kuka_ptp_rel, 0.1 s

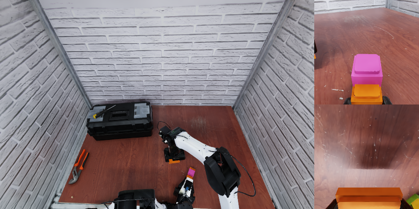R joints 38 117 92 -67 0 29, 301 -77 58, -4 -3 -100, 13 -99 2, 62. L joints -83 133 58 57 -57 -15, 197 -150 32, 89 -40 -20, -41 -91 -2, 30. Camera -53 -12 891, 69 4 -72, 3 -100 -3

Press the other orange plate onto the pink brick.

R: PTP_REL {A1 -1.01, A2 -0.96, A3 -0.59, A4 -0.28, A5 -0.26, A6 1.14}
R: GRIP(21.5)
L: GRIP(0.0)
